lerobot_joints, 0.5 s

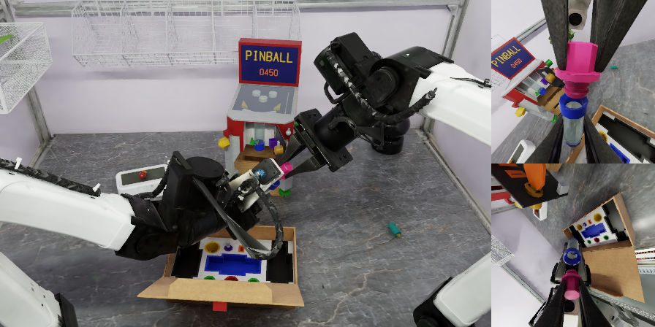R joints 38 71 78 -63 -23 86, 203 -70 266, 18 62 -76, -62 -53 -58, 19. L joints -65 73 33 25 -23 27, 225 -24 196, 72 -64 -26, -66 -54 -52, 24. Camera -357 22 678, 81 -3 -58, -4 -100 0
{"right_j1.pos": 37.6, "right_j2.pos": 71.3, "right_j3.pos": 77.9, "right_j4.pos": -62.6, "right_j5.pos": -22.6, "right_j6.pos": 86.2, "right_grip.pos": 21, "left_j1.pos": -65.0, "left_j2.pos": 72.8, "left_j3.pos": 33.0, "left_j4.pos": 24.8, "left_j5.pos": -22.9, "left_j6.pos": 27.2, "left_grip.pos": 27}

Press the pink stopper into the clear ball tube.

{"right_j1.pos": 38.1, "right_j2.pos": 70.7, "right_j3.pos": 75.7, "right_j4.pos": -59.8, "right_j5.pos": -19.4, "right_j6.pos": 89.2, "right_grip.pos": 8, "left_j1.pos": -65.0, "left_j2.pos": 72.8, "left_j3.pos": 33.0, "left_j4.pos": 24.8, "left_j5.pos": -22.9, "left_j6.pos": 27.2, "left_grip.pos": 14}
